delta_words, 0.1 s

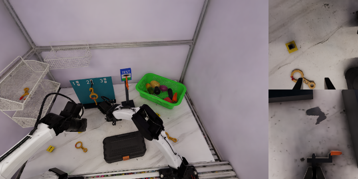R -148 808 506, -4 86 50, 100 0 8, 5. L -307 670 359, 1 91 42, 100 -1 -1, 27. Camera 822, -1 72 70, 100 1 0

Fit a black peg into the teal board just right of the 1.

R up 37 near 5 tipaway 0 close 5 L right 0 tipaway 0 open 1
